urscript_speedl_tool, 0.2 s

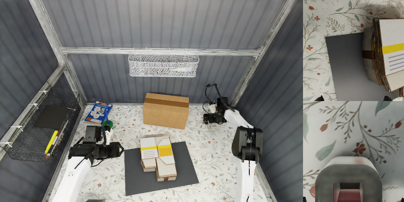R 419 867 640, -3 91 41, 100 -1 9, 92. L -175 721 345, 38 83 41, 91 -41 -2, 60. Camera 902, 0 72 69, 100 0 0

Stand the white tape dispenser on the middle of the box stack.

speedl(in_tool([-0.001, -0.002, 0.006, 0.00, 0.00, 0.00]), a=5) # right
rq_move(0) # right
speedl(in_tool([0.000, 0.000, 0.000, 0.00, 0.00, 0.00]), a=5) # left
rq_move(91) # left
